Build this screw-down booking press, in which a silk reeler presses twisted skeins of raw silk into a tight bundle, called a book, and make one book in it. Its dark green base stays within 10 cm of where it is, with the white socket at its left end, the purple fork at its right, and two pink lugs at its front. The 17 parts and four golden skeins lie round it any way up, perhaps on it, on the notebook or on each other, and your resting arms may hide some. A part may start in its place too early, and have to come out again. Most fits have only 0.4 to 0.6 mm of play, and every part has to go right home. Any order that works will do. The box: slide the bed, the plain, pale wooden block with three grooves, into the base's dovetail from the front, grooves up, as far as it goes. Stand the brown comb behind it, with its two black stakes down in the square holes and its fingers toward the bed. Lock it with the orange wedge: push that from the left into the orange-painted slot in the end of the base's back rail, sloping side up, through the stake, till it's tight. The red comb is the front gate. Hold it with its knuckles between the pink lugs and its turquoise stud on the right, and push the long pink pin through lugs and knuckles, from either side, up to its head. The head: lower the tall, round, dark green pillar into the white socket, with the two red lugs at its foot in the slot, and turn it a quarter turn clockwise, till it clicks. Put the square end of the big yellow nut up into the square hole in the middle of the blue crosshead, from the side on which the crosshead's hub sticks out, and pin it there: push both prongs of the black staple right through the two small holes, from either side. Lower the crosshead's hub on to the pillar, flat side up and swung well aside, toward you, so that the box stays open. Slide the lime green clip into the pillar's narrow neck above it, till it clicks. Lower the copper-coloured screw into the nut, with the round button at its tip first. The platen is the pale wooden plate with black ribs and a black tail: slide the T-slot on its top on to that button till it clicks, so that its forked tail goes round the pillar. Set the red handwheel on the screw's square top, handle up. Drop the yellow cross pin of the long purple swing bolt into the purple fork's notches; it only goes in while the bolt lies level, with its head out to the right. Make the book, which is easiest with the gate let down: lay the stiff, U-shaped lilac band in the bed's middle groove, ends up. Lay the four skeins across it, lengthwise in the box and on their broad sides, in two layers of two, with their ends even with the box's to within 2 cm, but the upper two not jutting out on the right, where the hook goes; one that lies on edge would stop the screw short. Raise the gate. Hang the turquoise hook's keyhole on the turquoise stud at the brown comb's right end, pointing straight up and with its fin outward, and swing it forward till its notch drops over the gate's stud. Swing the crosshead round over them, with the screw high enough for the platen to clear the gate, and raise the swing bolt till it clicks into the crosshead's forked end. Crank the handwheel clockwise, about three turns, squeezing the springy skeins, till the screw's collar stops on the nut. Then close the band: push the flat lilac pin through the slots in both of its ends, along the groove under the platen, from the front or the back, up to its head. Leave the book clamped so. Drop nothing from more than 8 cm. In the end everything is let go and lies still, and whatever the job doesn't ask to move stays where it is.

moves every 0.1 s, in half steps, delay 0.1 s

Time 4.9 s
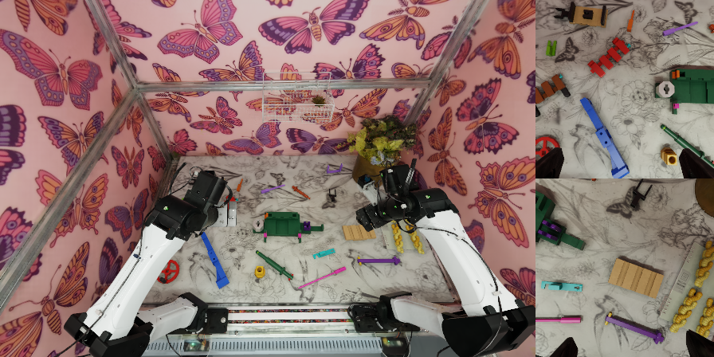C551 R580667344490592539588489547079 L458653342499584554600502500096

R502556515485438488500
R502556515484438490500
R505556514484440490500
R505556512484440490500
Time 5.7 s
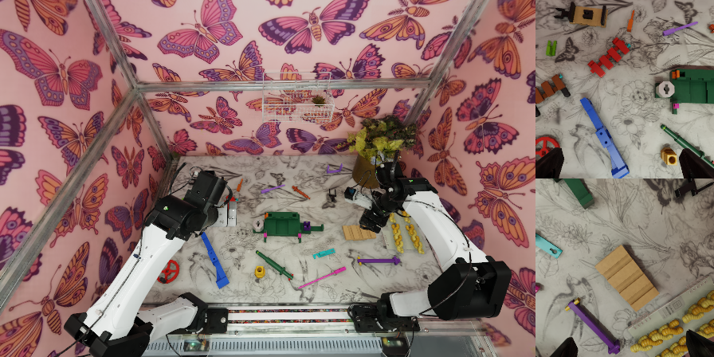C551 R585681350490598519550489586079 L458653342499584554600502500096

R511558505482442489500
R515556506482444489500
R517554506483444487500
R519554507481444487500
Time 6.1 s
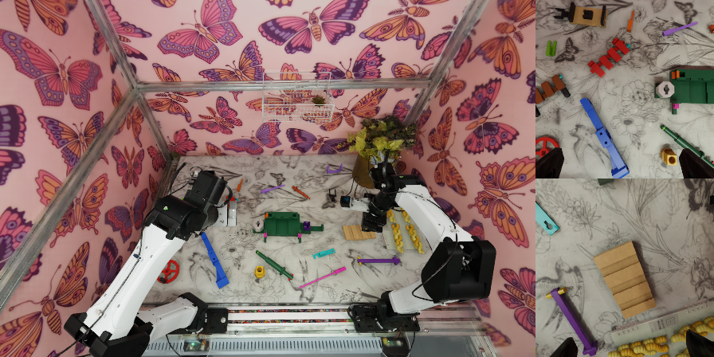C551 R587690352494600507523494597079 L458653342499584555600501500096

R517556504485450488500
R515552504486458490500
R514548502489468493500
R510546494489474495500
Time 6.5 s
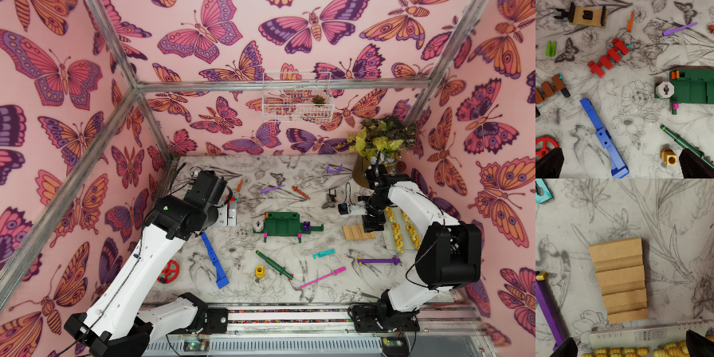C551 R589696355499600503504497600079 L458653342499584555600501500096

R507544487488482499500
R504540485487490501500
R502538484489494501500
R503538482489496501500
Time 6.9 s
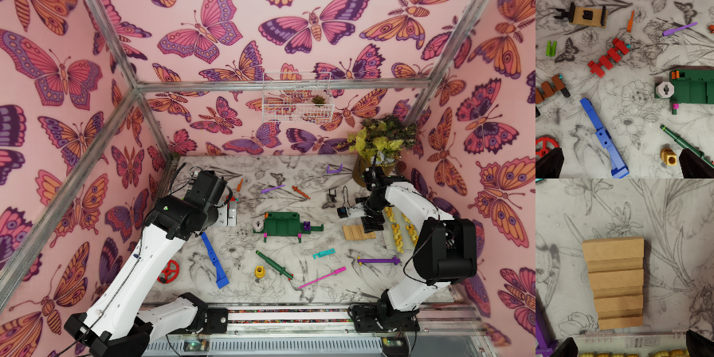C551 R590700357501600502496498600079 L458653342499584555600501500096

R503538480489496501500
R503538482489496503500
R503534482489498503500
R501528480487498503500
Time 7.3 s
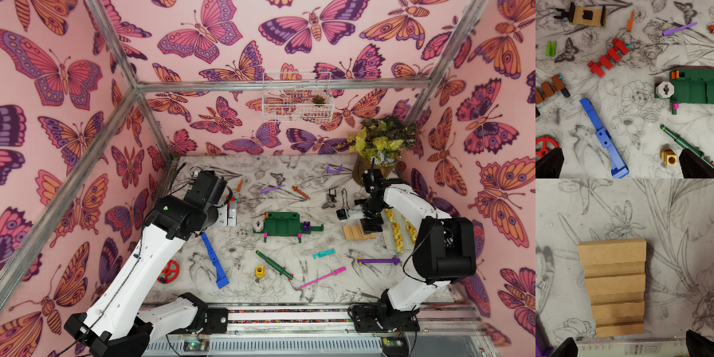C551 R590703357502600503495497600079 L458653342499584555600501500096

R501522480489498503500
R502520478487498503500
R502520478487498503500
R502520476487498503500
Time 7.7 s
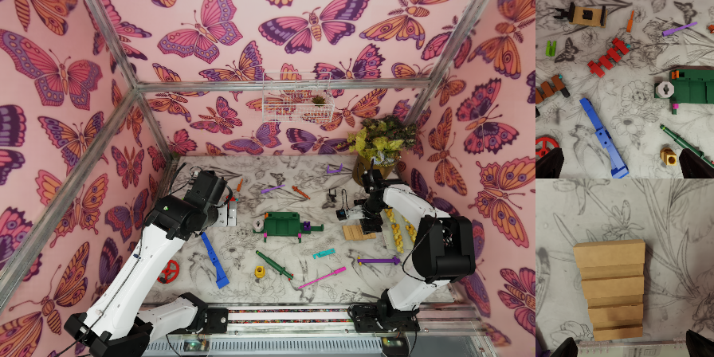C551 R590704357502600503495497600079 L458653342499584555600501500096

R502516478489498503500
R499510481491498504500
R497504489495500503500
R496502493
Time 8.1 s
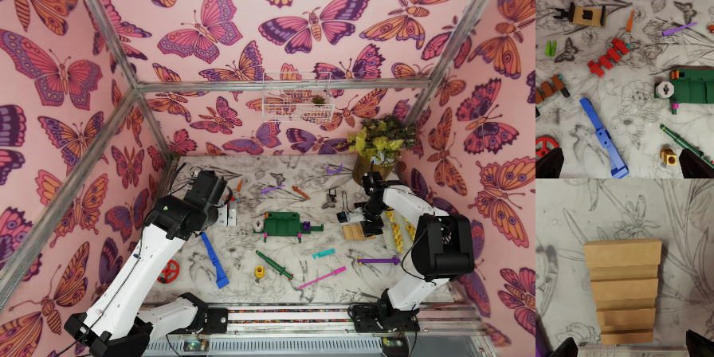C551 R591706355501600499495501600079 L458653342499584555600501500096

R495500495
hold
hold
hold
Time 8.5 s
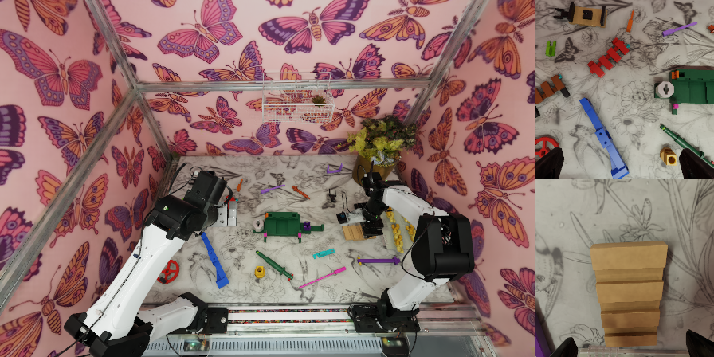C551 R591706354500600498495502600079 L458653342499584555600501500096

hold
R499512504
R499524504
R499534506500502502500
R499538510
R498526514
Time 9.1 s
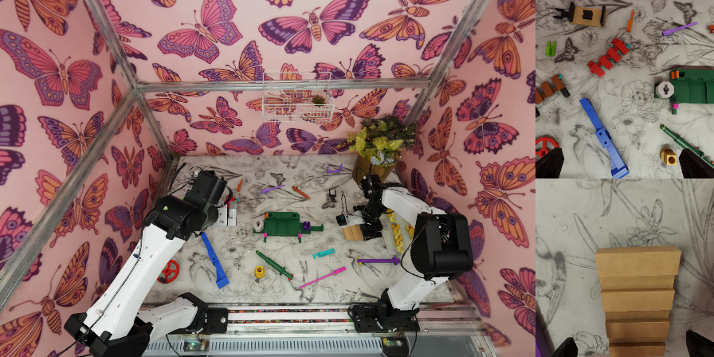C551 R590710353500600495494505600079 L458653342499584555600501500096

R500524515506500500500
R500520516506500500500
R500524515
R500518515
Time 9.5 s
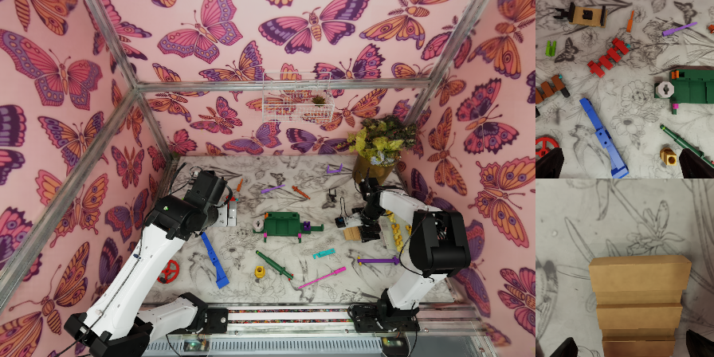C551 R590713353500600495494505600079 L458653342499584555600501500096

R501516513
R501516513
R501520511
R499522510
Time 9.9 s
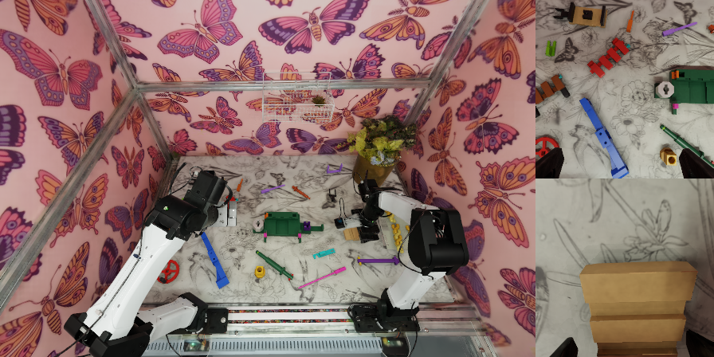C551 R590716354500600495495505600079 L458653342499584555600501500096

R501516511
R501508513
R501502513
R501502511
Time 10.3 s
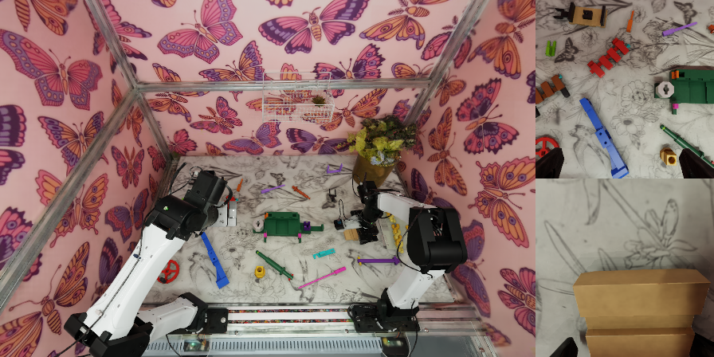C551 R590718354500600495495505600079 L458653342499584555600501500096

R502502509
R502502509
R500502506
R501502504
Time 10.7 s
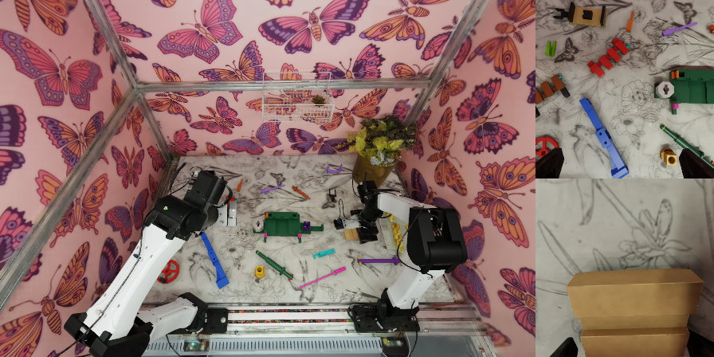C551 R590718354500600497495503600079 L458653342499584555600501500096

hold
hold
hold
hold
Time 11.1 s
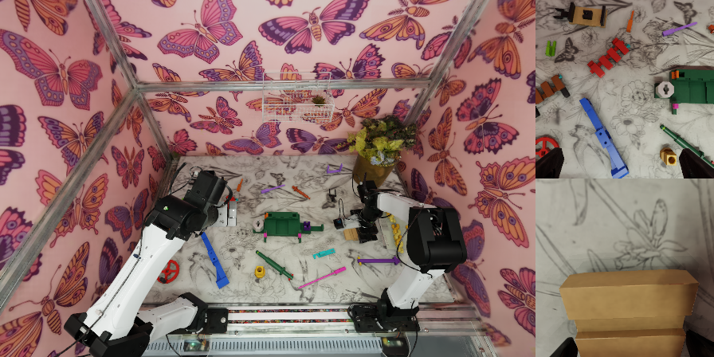C551 R590718355500600497495503600079 L458653342499584555600501500096

R500500500500500500460
R500500500500500500460
R500500500500500500460
R500500500500500500460
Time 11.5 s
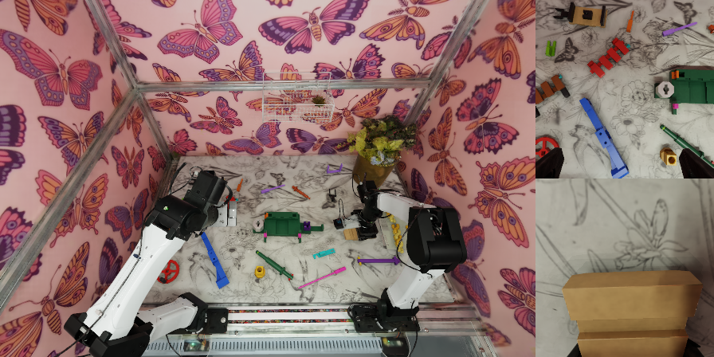C551 R590718355500600497495503600059 L458653342499584555600501500096

R500500500500500500460
R500500500500500500460
R500478500
R500456500
R497424497
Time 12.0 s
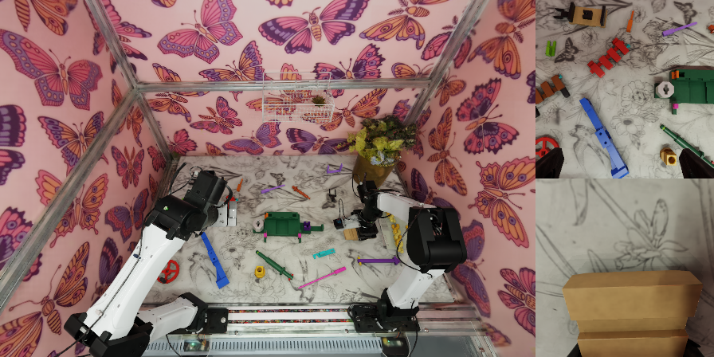C551 R590718355500600496495504600059 L458653342499584555600501500096

R492394500
R456382493506502500490
R425384477504504501490
R402412463
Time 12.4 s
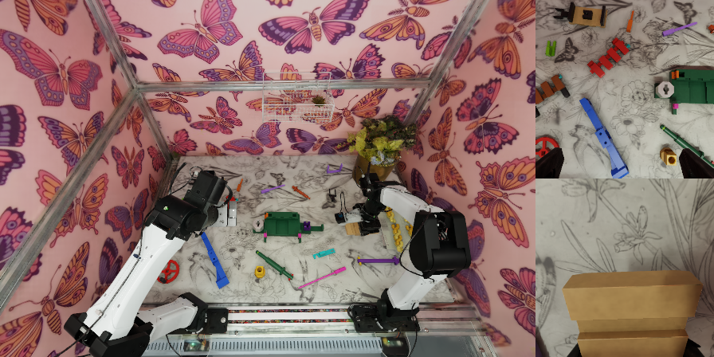C551 R587707355500600497495502600059 L458653342499584555600501500096

R407436460498508500490
R416450464500512500490
R446458478502512500490
R442460483506512501490
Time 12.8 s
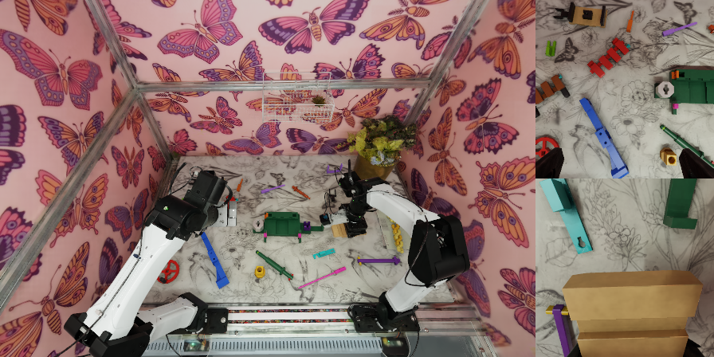C551 R572700349500600494493506600059 L458653342499584555600501500096

R436462486508512502490
R418464481508510502490
R435466489508508502490
R437470490507510504490
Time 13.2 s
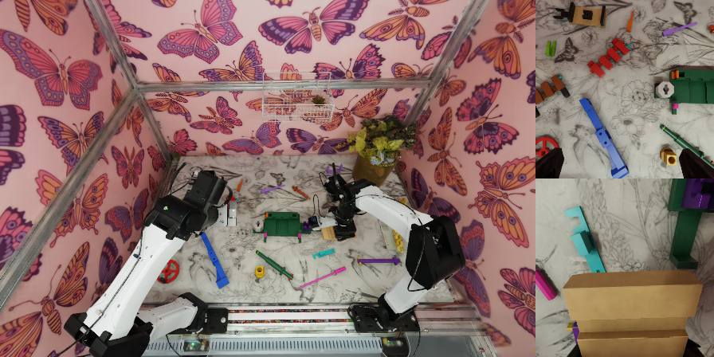C551 R562699346501600494494506600059 L458653342499584555600501500096

R435476489505512503490
R418480483505510503490
R431484488503506503490
R433488489504508501490
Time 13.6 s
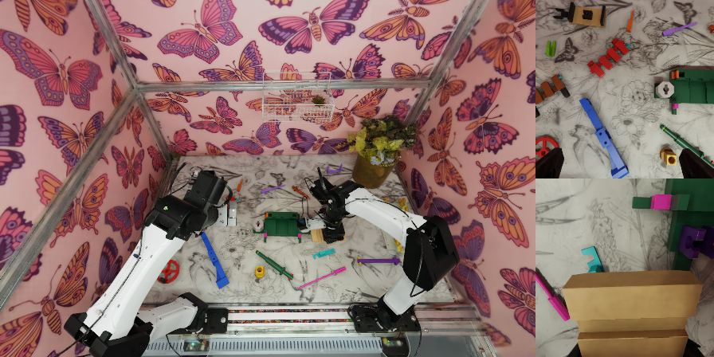C551 R551697343500600496495504600059 L458653342499584555600501500096

R430488490503510503490
R415486486503510503490
R431486488503508503490
R433490489503510503490
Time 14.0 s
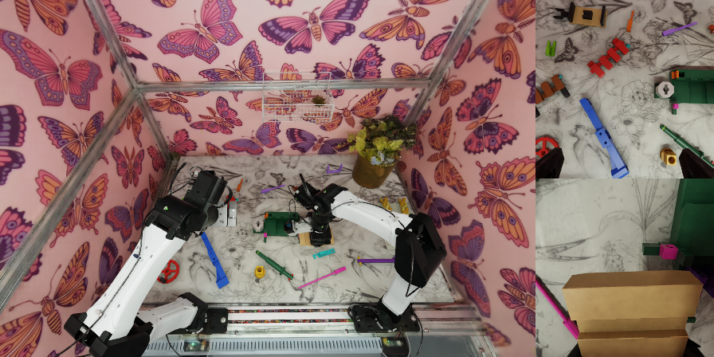C551 R540698340500600496497504600059 L458653342499584555600501500096

R431496486503510503490
R415500484503510503490
R429498488503506503490
R430506490505508503490
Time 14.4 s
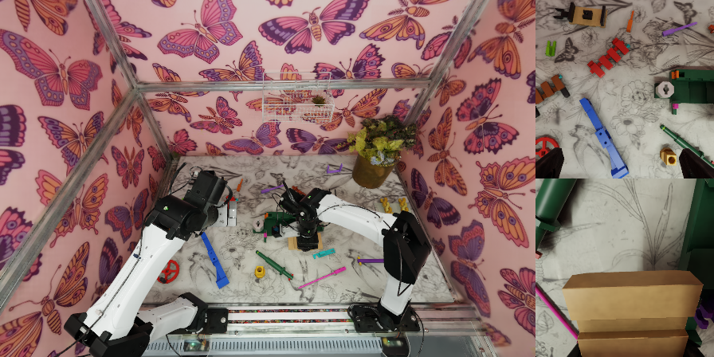C551 R530700336501600495498505600059 L458653342499584555600501500096

R430512492505508505490
R419518494507508506490
R431512497506506508490
R444516502506506508490
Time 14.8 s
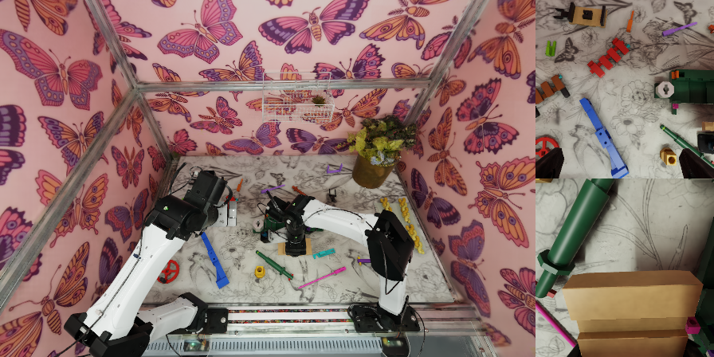C551 R521704333503600495500505600059 L458653342499584555600501500096

R454516509506506508490
R454518511506504508490
R454518509506504508490
R461504508508502508490
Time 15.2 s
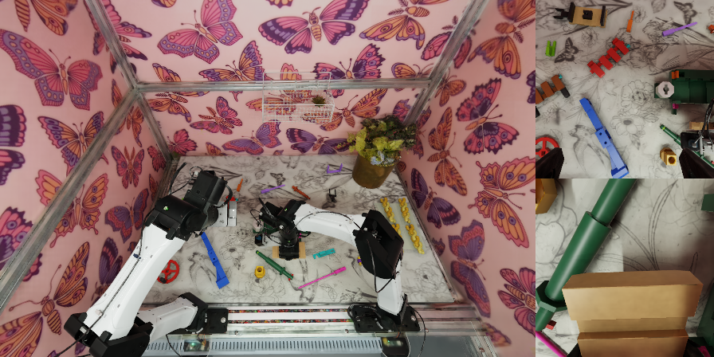C551 R517710333503600494502506600059 L458653342499584555600501500096

R468500512508502508490
R474498514506502508490
R478504515507500506490
R481508516505500505490
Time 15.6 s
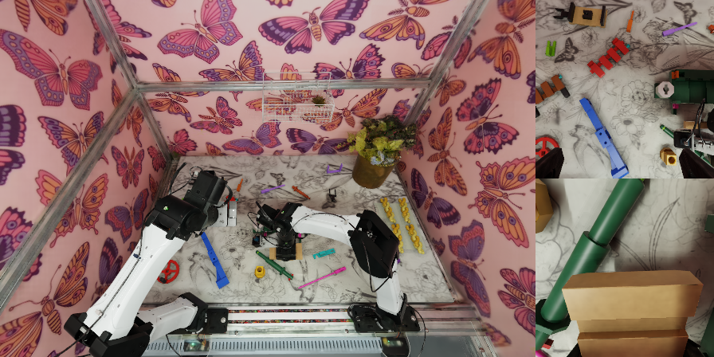C551 R515712333502600495503505600059 L458653342499584555600501500096

R483508516505500505490
R486510515505500505490
R487506511505500505490
R490502508
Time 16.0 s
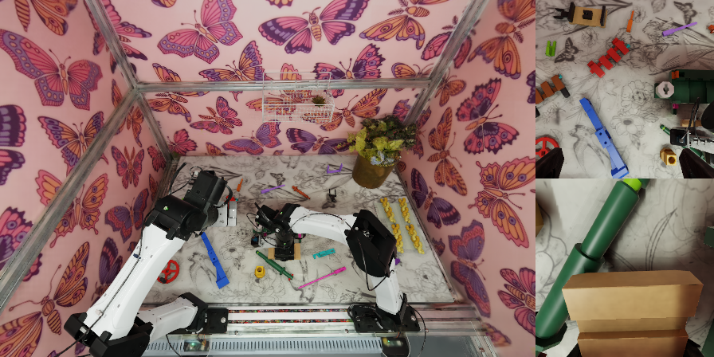C551 R513714334500600496503504600059 L458653342499584555600501500096

R492500506
R493500504
R495500505
R495500503
R495500503
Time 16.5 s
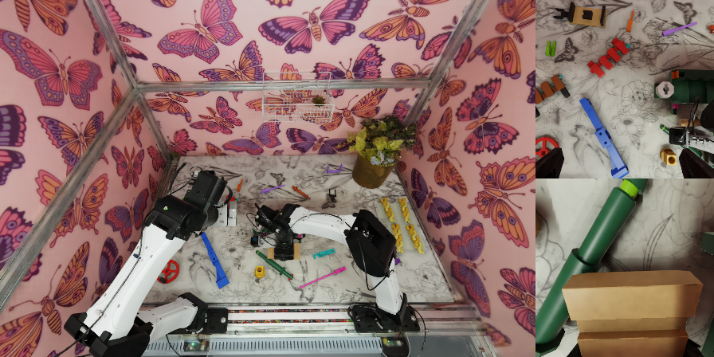C551 R513714334500600497503503600059 L458653342499584555600501500096

hold
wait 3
R500500515
R499500527500498498490
R497500536
